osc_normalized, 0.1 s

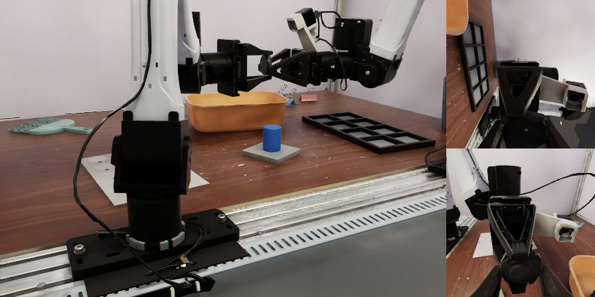R 276 -18 160, 11 99 -1, 99 -11 0, 39. L 274 -5 167, 6 -100 -1, 2 -1 100, 41. Camera -429 419 266, 86 -41 -32, -43 -90 0

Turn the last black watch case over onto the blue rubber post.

[0.000, 0.000, 0.000, 0.000, 0.000, 0.000, 0.27, 0.000, 0.000, 0.000, 0.000, 0.000, 0.000, 0.22]
